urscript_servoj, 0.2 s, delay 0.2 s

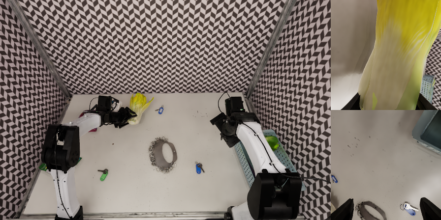R joints 0 85 73 -53 -1 57, 354 -300 160, 41 1 -91, -76 -55 -35, 92. L joints -8 122 85 -13 36 -40, 506 135 69, 42 -66 -63, 13 -64 76, 63. Camera -109 -48 883, 64 0 -77, -1 -100 -1
servoj([0.0019, 1.4894, 1.2728, -0.9164, -0.0207, 0.9949]) # right
rq_move(4) # right
servoj([-0.1450, 2.1250, 1.4799, -0.2272, 0.6335, -0.7018]) # left
rq_move(82) # left

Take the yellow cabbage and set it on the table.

servoj([-0.1093, 1.5160, 1.2498, -0.9903, 0.1533, 1.0260]) # right
rq_move(2) # right
servoj([-0.1380, 2.1557, 1.4456, -0.2032, 0.6290, -0.7033]) # left
rq_move(129) # left
